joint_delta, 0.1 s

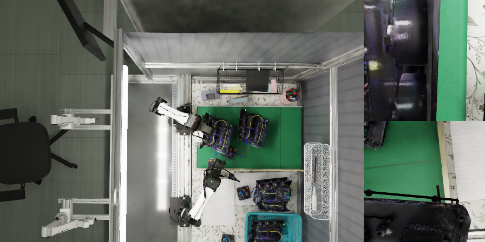R joints 61 103 106 -86 6 71, 179 0 225, 14 7 -99, -14 -99 -9, 27. L joints -26 48 64 -92 2 69, 107 248 217, 21 -14 -97, -97 8 -22, 3. Camera 19 247 1993, -2 3 -100, 100 0 -2

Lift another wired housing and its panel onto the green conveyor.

R533528473541511541473 L570494467524573608497
